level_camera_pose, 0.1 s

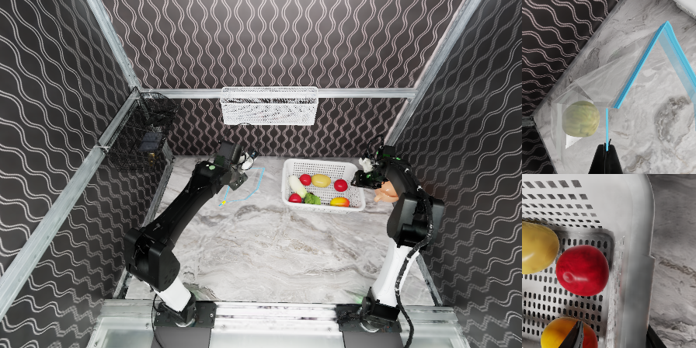R 421 782 586, -18 90 39, 98 21 -2, 43. L -102 628 526, 8 74 67, 66 46 -59, 1. Camera 884, -1 77 64, 100 1 0
R605695396482590539598521498043 L474657381508574567566546441001

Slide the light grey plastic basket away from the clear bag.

R606695396482590540598521497044 L475657381508574566566546441000
